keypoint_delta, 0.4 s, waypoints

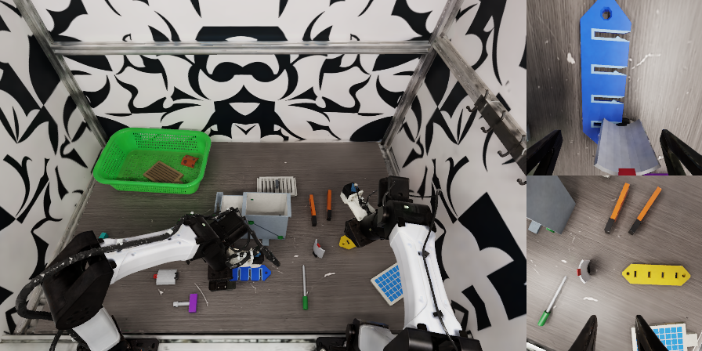R 248 709 371, -18 91 38, 90 0 43, 32. L -89 838 306, 19 98 2, 6 0 -100, 89. Camera 884, 1 79 62, 100 -1 0

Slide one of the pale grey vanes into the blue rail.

R500500500504500502496500498 L497526500498499504495500494
